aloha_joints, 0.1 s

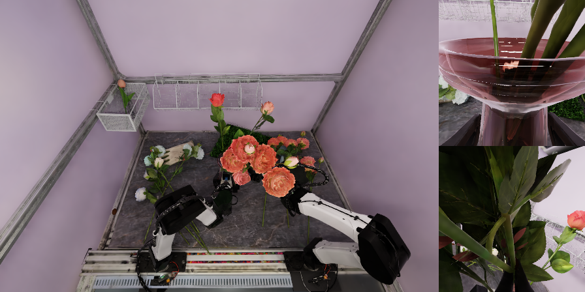R joints 35 73 39 53 -33 -12, 270 -14 340, 36 90 26, 83 -43 36, 4. L joints -56 112 37 77 -51 0, 345 28 138, 100 -8 1, -8 -100 2, 74. Camera -121 60 878, 65 0 -76, 0 -100 -1
[-0.984, 1.949, 0.650, 1.337, -0.897, 0.007, 0.79, 0.603, 1.273, 0.674, 0.918, -0.580, -0.204, 0.04]

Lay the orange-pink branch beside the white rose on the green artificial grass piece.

[-0.984, 1.949, 0.650, 1.337, -0.897, 0.007, 0.35, 0.608, 1.214, 0.688, 0.889, -0.569, -0.184, 0.00]
